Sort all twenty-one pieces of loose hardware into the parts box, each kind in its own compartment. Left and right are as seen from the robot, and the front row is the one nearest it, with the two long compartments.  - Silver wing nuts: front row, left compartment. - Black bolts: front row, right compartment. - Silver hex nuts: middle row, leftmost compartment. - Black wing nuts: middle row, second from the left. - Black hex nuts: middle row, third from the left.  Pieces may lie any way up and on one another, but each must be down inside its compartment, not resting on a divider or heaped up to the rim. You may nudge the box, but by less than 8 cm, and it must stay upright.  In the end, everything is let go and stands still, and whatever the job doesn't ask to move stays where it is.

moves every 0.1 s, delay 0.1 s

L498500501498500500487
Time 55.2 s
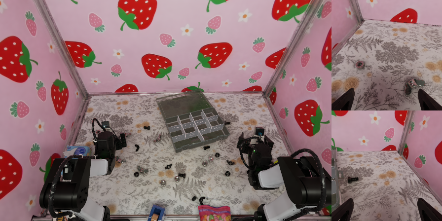C551 R600698375528522593596488474096 L427705379480548585598503522096

L497500502496501500487
L490500507487503501479
L482497514480506502485
L473496518470510502478
L471504514461514502486
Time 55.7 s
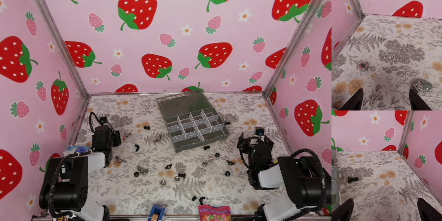C551 R600698375528522593596488474096 L422703383479557580598506521066

L473518507452518500489
L477529498447521498495
L480534491445523495500
L481533487446524493500
L487536483452521492500
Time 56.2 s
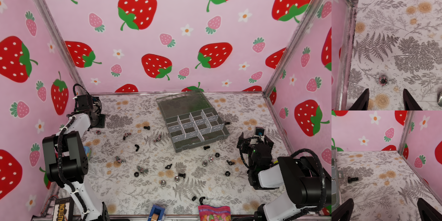C551 R600698375528522593596488474096 L407701397486584553599514504051

L493538478458519491500
L503533470468514492500
L507524471478510493500
L509512474486506494500
L506504483492503495500
